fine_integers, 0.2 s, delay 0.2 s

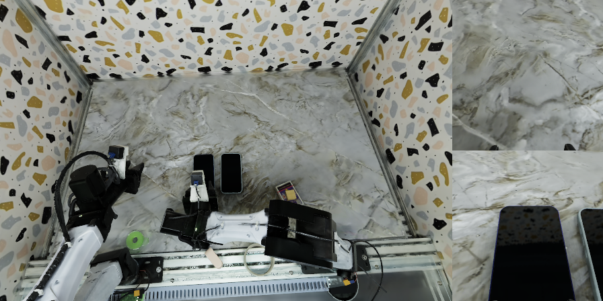R 238 82 45, 89 -2 -46, -1 -100 2, 43. L 297 292 99, 83 -23 -51, -27 -96 1, 41. Camera -8 10 775, 45 -1 -89, -5 -100 -1
23803,8202,4549,26642,58,16187,4315,29744,29212,9929,25959,-3517,14686,4058

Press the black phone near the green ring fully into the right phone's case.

27832,8103,3608,26744,205,15985,4034,29720,29232,9904,25962,-3515,14676,4038
